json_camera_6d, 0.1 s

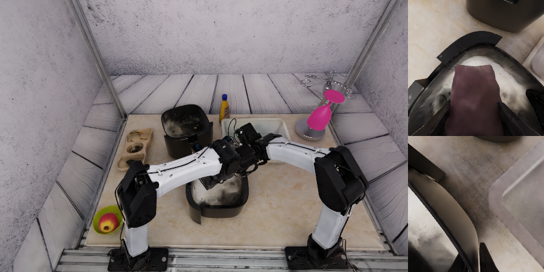R 130 123 926, -33 41 85, 67 -52 52, 10. L 19 140 811, -23 24 94, 76 -55 33, 53. Camera 880, -3 -65 -76
{"right": {"position": [0.130, 0.123, 0.926], "rotation": [-0.658, -0.746, 0.102, 0.675, -0.523, 0.520], "gripper": 0.010}, "left": {"position": [0.019, 0.140, 0.811], "rotation": [-0.601, -0.797, 0.055, 0.764, -0.554, 0.330], "gripper": 0.053}}

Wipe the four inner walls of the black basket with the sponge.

{"right": {"position": [0.126, 0.120, 0.923], "rotation": [-0.656, -0.750, 0.089, 0.668, -0.521, 0.532], "gripper": 0.000}, "left": {"position": [0.015, 0.139, 0.815], "rotation": [-0.597, -0.800, 0.067, 0.770, -0.548, 0.327], "gripper": 0.013}}
